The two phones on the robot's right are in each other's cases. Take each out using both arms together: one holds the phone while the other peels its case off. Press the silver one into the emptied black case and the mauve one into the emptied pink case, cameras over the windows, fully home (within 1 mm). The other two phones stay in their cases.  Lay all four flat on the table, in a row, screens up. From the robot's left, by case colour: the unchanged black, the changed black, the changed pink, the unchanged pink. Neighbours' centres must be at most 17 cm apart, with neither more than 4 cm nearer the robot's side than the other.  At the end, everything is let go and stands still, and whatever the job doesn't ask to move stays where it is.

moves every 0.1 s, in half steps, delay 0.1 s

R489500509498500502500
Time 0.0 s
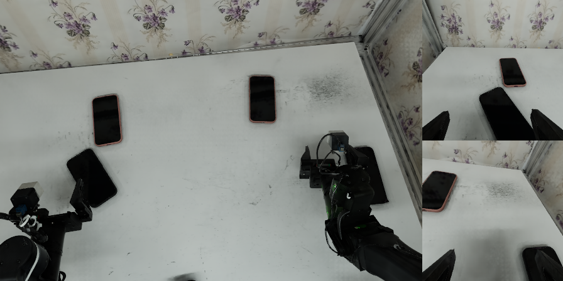C568 R570675312514541590598481493093 L418662288483523596598498518093

R476498517495500505500
R445494542491502511500
R414488565488502519500
R390490580483502524500
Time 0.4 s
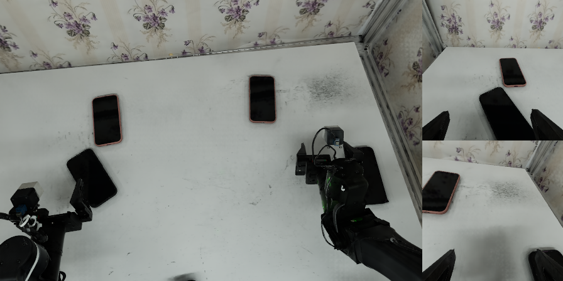C568 R565675316512544589598483495093 L418662288483523596598498518093

R386498579477506526500
R391512572473508523500
R396522564473508521500
R418540547476508515500
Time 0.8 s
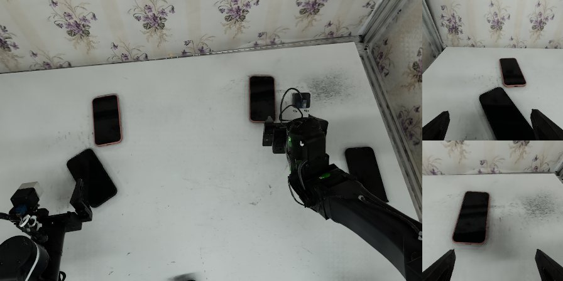C568 R544671332505550586600495498093 L418662288483523596598498518093

R436550535481508510500
R462556518487508505500
R475552511492508501500
R487534507498506500500
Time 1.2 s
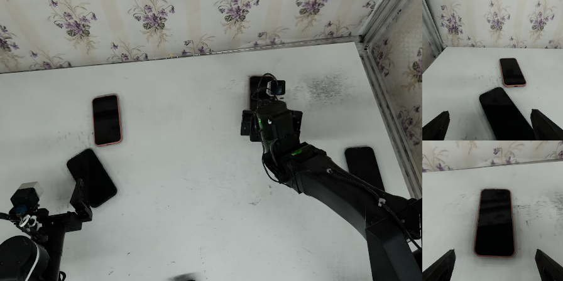C568 R534679338503558581600500496093 L418662288483523596598498518093

R491516507
R493498509504504502500
R493492509506504503500
R493492509506504503500
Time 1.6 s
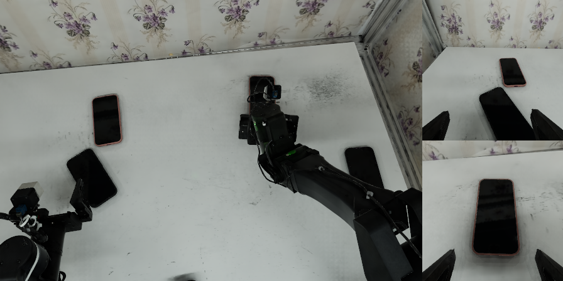C568 R534683337504560580600499496093 L418662288483523596598498518093

R493492509506504503500
R493492509506504503500
R493494509506504503500
R493494507
R495494505
R498494504
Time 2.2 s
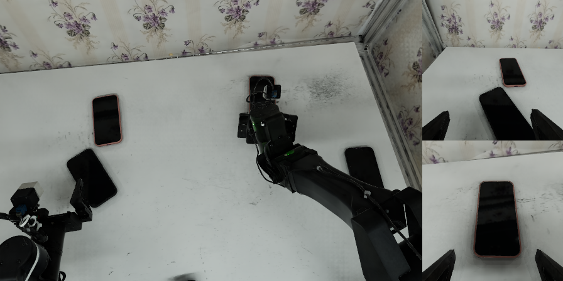C568 R533683338505559581600500494093 L418662288483523596598498518093

R500496504
hold
hold
hold
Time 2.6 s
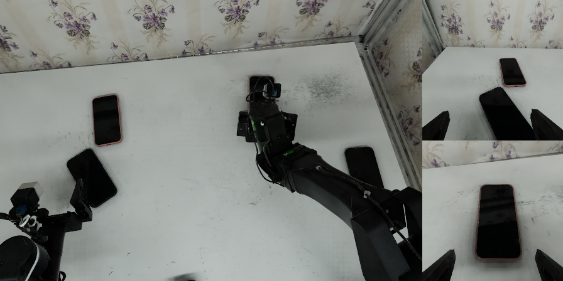C568 R533682339505558581600501494093 L418662288483523596598498518093

hold
R501504506
R503506512
R504510533
R508512549
R509516563498498498500
R516520568
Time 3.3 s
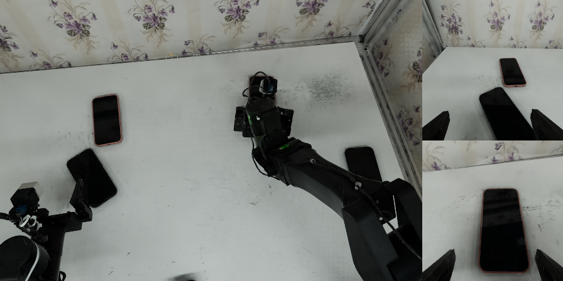C568 R531683344505557582600501493093 L418662288483523596598498518093

R519524563497496494500
R516526550495496493500
R511526529495494493500
R508524515493494495500
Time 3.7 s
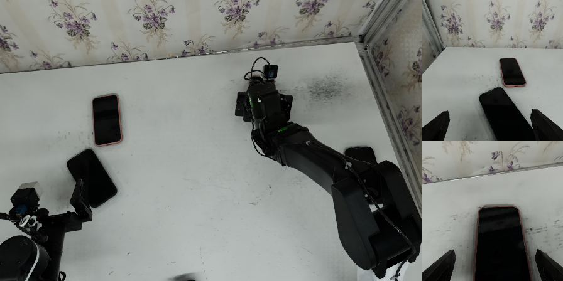C568 R533685355506556583600501492093 L418662288483523596598498518093

R510530503493494495500
R510534501494494497500
R510538499494496497500
R510538501
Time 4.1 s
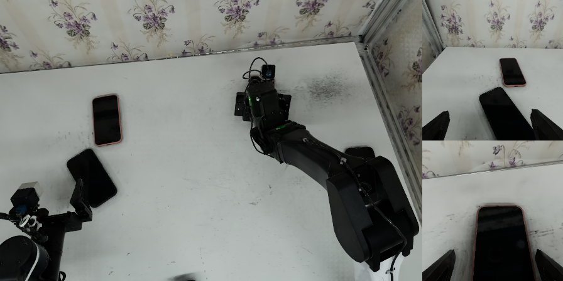C568 R532689356506557582600500493093 L418662288483523596598498518093

R510528501
R510524499
R508524497494496497500
R509524495494496497500
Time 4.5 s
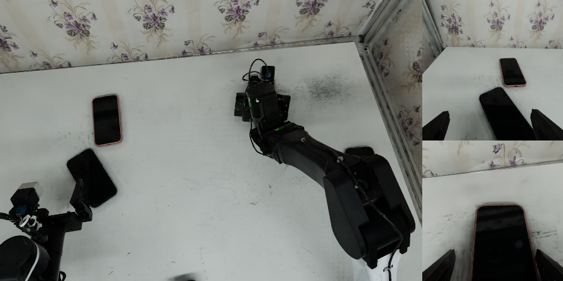C568 R532690357506556583600500493093 L418662288483523596598498518093

R509524495494496497500
R511524495494496499500
R511522493494498499500
R509522491494498499500
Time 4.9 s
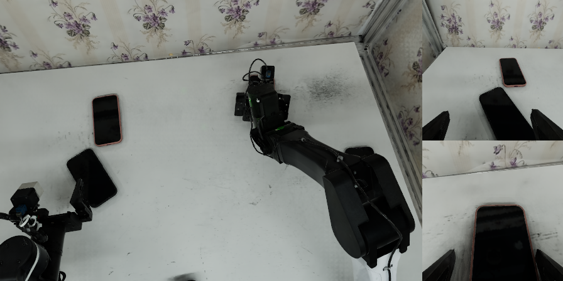C568 R533690358505555583600500494093 L418662288483523596598498518093

R509522489492500497500
R507522489492500497500
R507522489492500497500
R507522489492500497500
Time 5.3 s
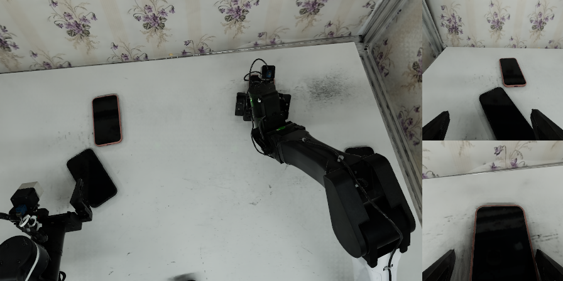C568 R533690358505555583600500495093 L418662288483523596598498518093

R507520489492500497500
R507520489492502499500
R507524489492502499500
R507526491492502499500
R507532489492502499500
R507538489492502499500
R507540489492502499500
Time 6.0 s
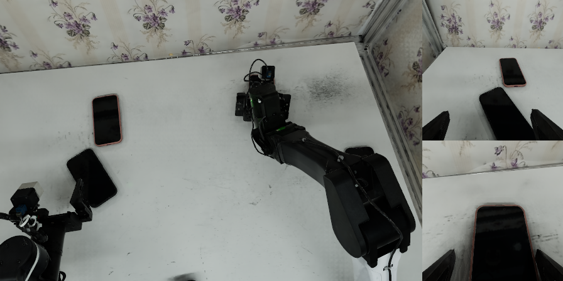C568 R533690358505554584600500495093 L418662288483523596598498518093

R507542489492502499500
R508542487490500499500
R508542487488500499500
R506542485488500499500
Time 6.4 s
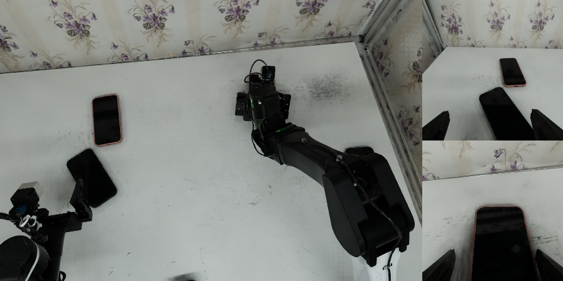C568 R533690358505553585600500495093 L418662288483523596598498518093

R506542485486500498500
R506542485486500498462
R506542485486500498462
R494542483486498500481
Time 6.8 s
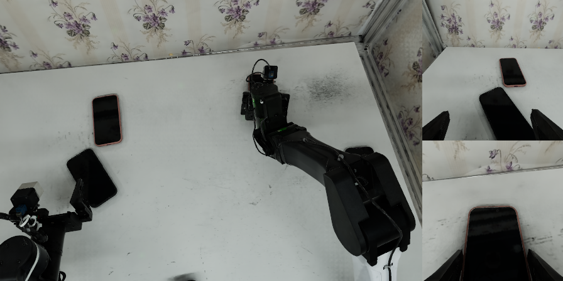C568 R534690359505552585600500494065 L418662288483523596598498518093

R497542477484500496500
R499542478486502496500
R499542478486502496500
R499540478484502496500
R499540478484502496500
R499524478486502496500
R499508478486502496500
R499478478484502496500
R498448480486500496500
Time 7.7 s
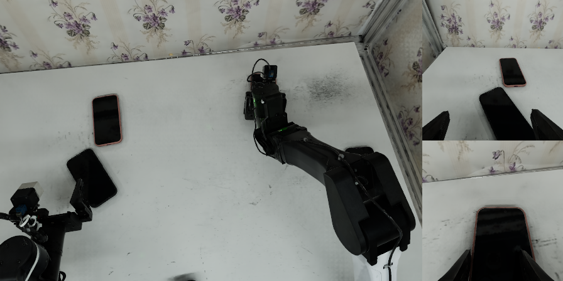C568 R534690359504552585600500495056 L418662288483523596598498518093

R498422480486500498500
R498398484492502499500
R495382493
R494372503510504503500
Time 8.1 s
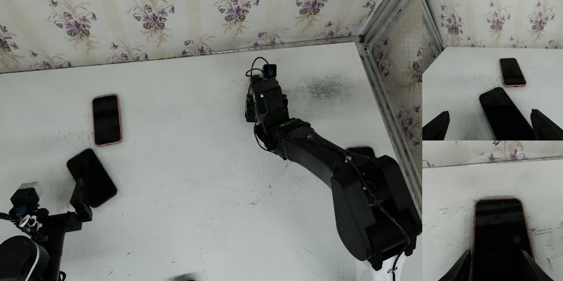C568 R535689355505562578600497496056 L418662288483523596598498518093

R484376496515494506500
R478384485517484506500
R463396457517464508500 L502500500500502500500
R451410438517448506500 L504500498500504500500
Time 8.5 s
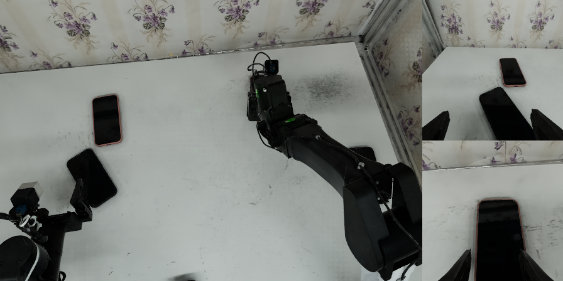C568 R534684352502564577600497501056 L418662288483523596598498518093

R438414426519436508500 L521496496498516504500
R430408429525428509500 L537494494493530505500
R424404429527424511500 L557492491491548509500
R422402428529422511500 L574490486487560511500
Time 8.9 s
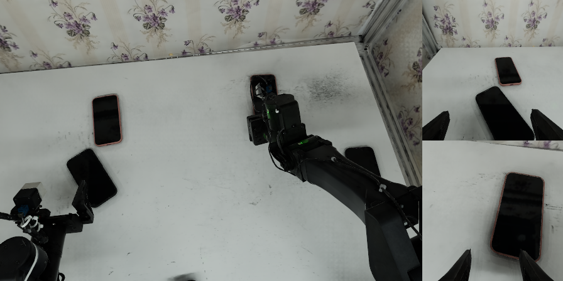C568 R530684336479568571596499529056 L420662288489524596599499511093

R422406427529420513500 L588490488484570512500
R423410421527420513500 L596486487484576512500
R425416417525418511500 L598486485484580512500
R426420411525418511500 L599488479484580512500
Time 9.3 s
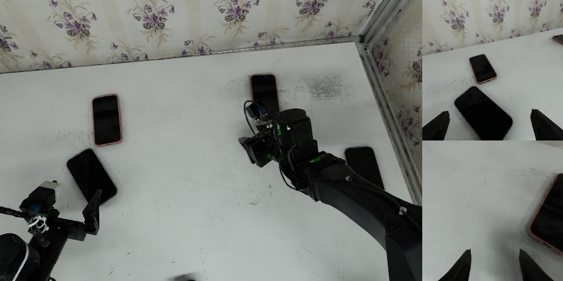C568 R523682322452565559579503561056 L431660286517530594598504481093

R426426405523418511500 L600490475484580512500
R430436395519418510500 L598490473482580512500
R430440391517416510500 L600494469481582512460
R433444385515416508500 L601498465481582512460
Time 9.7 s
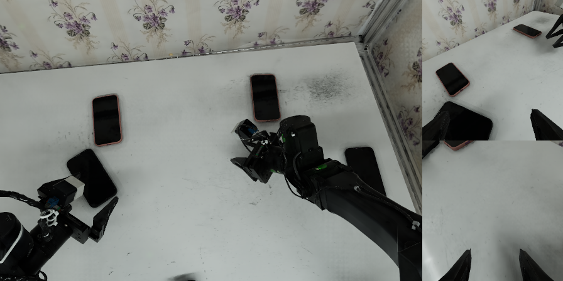C568 R516679309432562539552503586056 L443657284546538580584509447084

R429446379515416510500 L599500459481582510460
R429442379515416510500 L596500455479582510477
R433438387517426512500 L594496455479580510488
R436434396517436512500 L592492452479580508500
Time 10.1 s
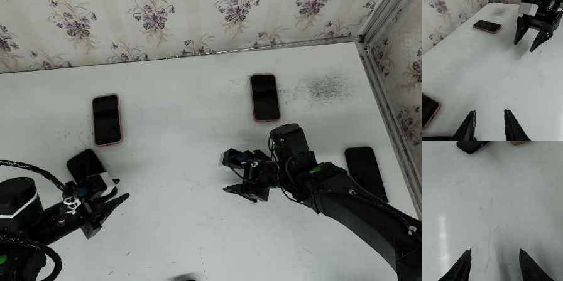C568 R509680293421561510517505599056 L457655282569547555558509419033

R446440411515454512500 L588496450479572506500
R454440426513470512500 L584502449479564504500
R467442452513482512500 L582512455482546500500
R476448465511488511500 L579516465486530498500
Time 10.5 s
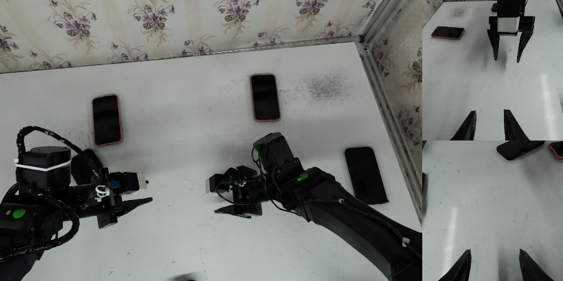C568 R502678281420560495496503600056 L470655279579555526527506404032

R480452480511492511500 L567520476488516497500
R482454486511494511500 L555522490493508495500
R479450488511494511500 L534526500493502495500
R479448492511494511500 L518530500492500497500
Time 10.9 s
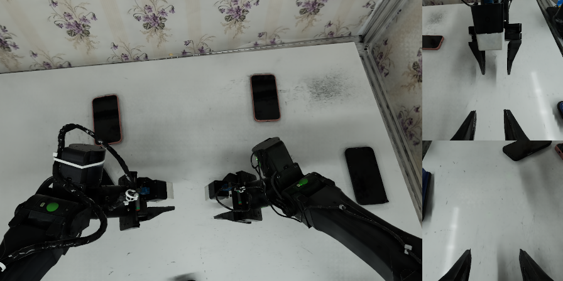C568 R502678279420560494494503600056 L480658276582555516516504401032

R479448492511494511500 L508522497492498499500
R479448492511494511500 L505514495492498499500
R483454494509494509500 L503508494492498499500
R488470499505496507500 L503508494492500499500
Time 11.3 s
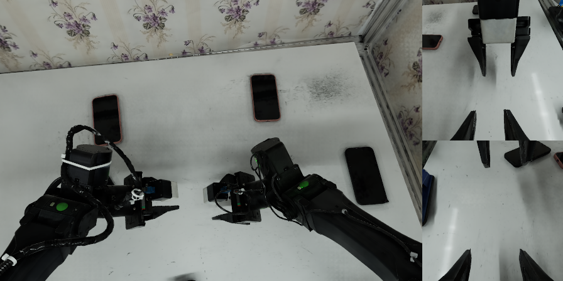C568 R501675278419558494492500600056 L481660277582554516517504401032

R494486501 L501508492492500499500
R496494504 L501508492492500499500
R498496504 L501508492492500499500
R498496502 L501508492494500499500
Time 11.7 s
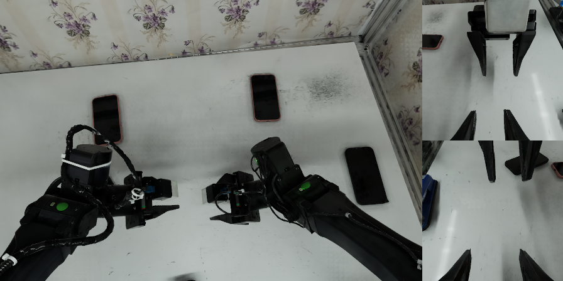C568 R500672278417556494491498600056 L481660277582554516517504402032

L501506492
L501502492
R502504498 L503500494
L502498496
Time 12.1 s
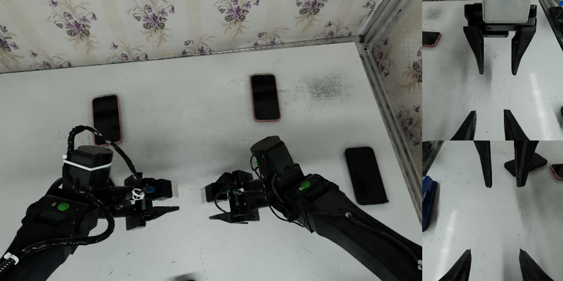C568 R499672278417556494491498600056 L481661277582555516518501402032

L502498496
hold
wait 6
R505502509500506500537
R508502517500512500537
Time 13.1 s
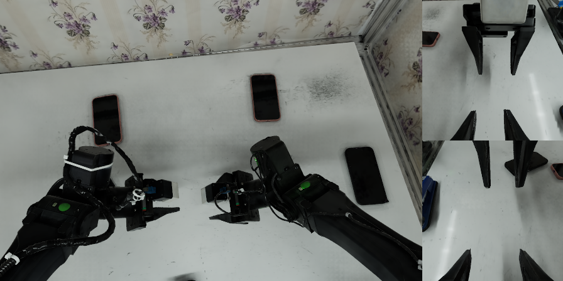C568 R499672278417556494491498600064 L481662276582555515517501402032

R522504539500530500519
R533506560500546500500
R547506580500562498500
R553500601502574498500
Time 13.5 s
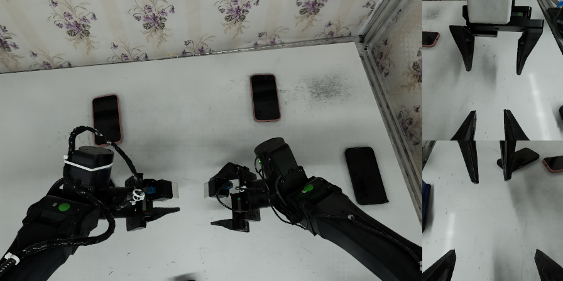C568 R502673281417556502503501600092 L482662276582555515517501402032

R554496609504578498500
R555496613506582499500
R559496614506584501500
R563496614506584501500
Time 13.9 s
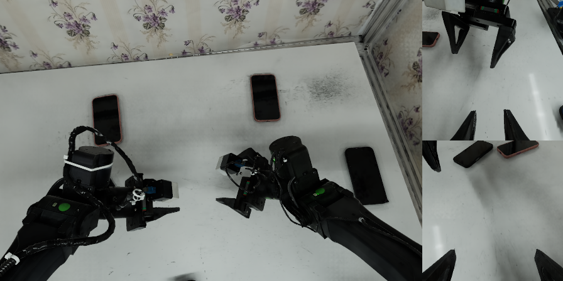C568 R508674293424558528536502593092 L482662276582555515517501402032

R567494615506586501500
R569494617506586501500
R569500615506586501500
R571502619504588498500
